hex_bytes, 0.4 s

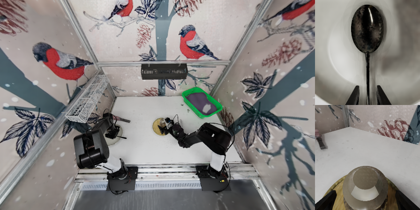R 44 719 394, -60 27 76, 79 0 62, 94. L -360 759 301, -10 99 2, 24 1 97, 29. Camera 795, -1 77 64, 100 1 0

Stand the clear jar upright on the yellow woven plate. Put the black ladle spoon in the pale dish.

7FE81262A7F47EB7F80007B980C60E7E380A7F8AFA
